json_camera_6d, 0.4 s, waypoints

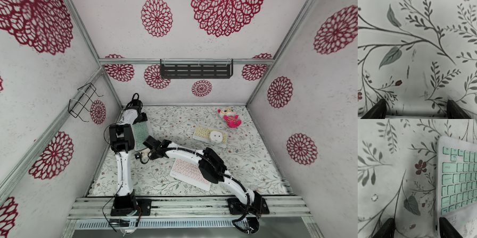R -188 216 825, -46 27 84, -28 -95 14, 50. L -317 14 1009, -15 28 95, 94 -26 22, 70. Camera 798, 0 -64 -77
{"right": {"position": [-0.188, 0.216, 0.825], "rotation": [-0.839, 0.174, -0.516, -0.284, -0.948, 0.143], "gripper": 0.050}, "left": {"position": [-0.317, 0.014, 1.009], "rotation": [-0.312, -0.924, 0.221, 0.939, -0.264, 0.222], "gripper": 0.070}}

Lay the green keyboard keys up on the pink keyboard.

{"right": {"position": [-0.188, 0.216, 0.825], "rotation": [-0.838, 0.175, -0.517, -0.287, -0.947, 0.144], "gripper": 0.050}, "left": {"position": [-0.292, 0.070, 0.968], "rotation": [-0.333, -0.825, 0.457, 0.941, -0.258, 0.219], "gripper": 0.069}}
